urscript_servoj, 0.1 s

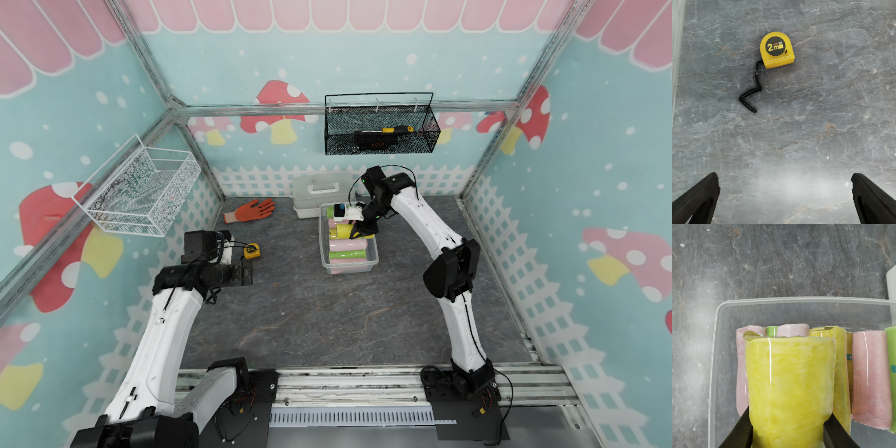R joints 26 135 139 -80 -29 -66, 415 -14 170, -1 53 -85, 100 8 4, 36. L joints 7 62 56 -55 2 4, 262 337 172, 48 3 -87, 8 -100 0, 93. Camera -53 41 797, 62 0 -78, 0 -100 0
servoj([0.4554, 2.3487, 2.4233, -1.3992, -0.5007, -1.1551]) # right
rq_move(156) # right
servoj([0.1281, 1.0790, 0.9778, -0.9589, 0.0301, 0.0684]) # left
rq_move(2) # left

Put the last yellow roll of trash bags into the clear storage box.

servoj([0.4493, 2.3434, 2.4242, -1.4329, -0.5242, -1.1564]) # right
rq_move(255) # right
rq_move(0) # left
